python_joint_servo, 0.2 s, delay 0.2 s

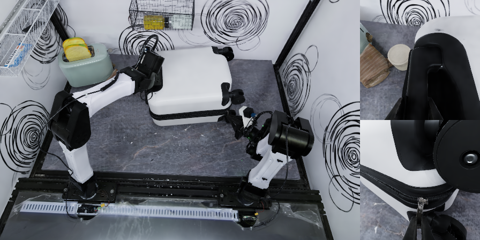R joints -19 103 13 73 -63 -14, 316 -258 102, 71 70 -13, 70 -71 -3, 7. L joints -34 107 87 -28 -31 -28, 459 103 199, 76 10 -65, 12 -99 -1, 29. Camera -176 -43 894, 51 0 -86, 3 -100 2
right.servo_j([-0.334, 1.805, 0.232, 1.273, -1.098, -0.246])
right.gripper.move(0.007)
left.servo_j([-0.590, 1.870, 1.527, -0.493, -0.532, -0.490])
left.gripper.move(0.029)

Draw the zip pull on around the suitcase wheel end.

right.servo_j([-0.255, 1.820, 0.176, 1.420, -0.980, -0.192])
right.gripper.move(0.002)
left.servo_j([-0.532, 1.920, 1.580, -0.439, -0.315, -0.285])
left.gripper.move(0.025)
